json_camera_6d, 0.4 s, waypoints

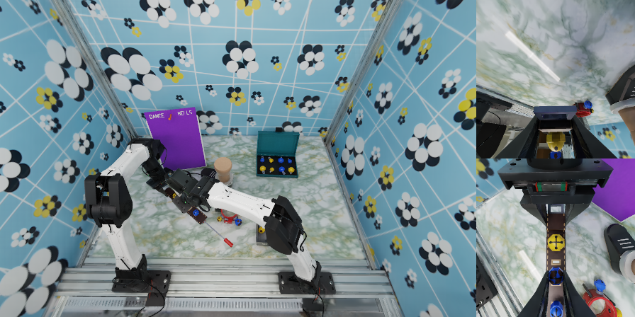R -215 160 791, -46 25 85, 62 -59 51, 20. L -296 142 869, 28 77 58, 62 -60 50, 40. Camera 880, 0 -63 -78
{"right": {"position": [-0.215, 0.160, 0.791], "rotation": [-0.633, -0.766, -0.115, 0.623, -0.592, 0.512], "gripper": 0.020}, "left": {"position": [-0.296, 0.142, 0.869], "rotation": [-0.732, -0.223, 0.644, 0.623, -0.601, 0.501], "gripper": 0.040}}

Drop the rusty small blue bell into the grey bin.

{"right": {"position": [-0.054, 0.145, 0.741], "rotation": [-0.738, -0.633, 0.234, 0.649, -0.571, 0.504], "gripper": 0.000}, "left": {"position": [-0.296, 0.142, 0.868], "rotation": [-0.732, -0.221, 0.644, 0.623, -0.600, 0.501], "gripper": 0.000}}
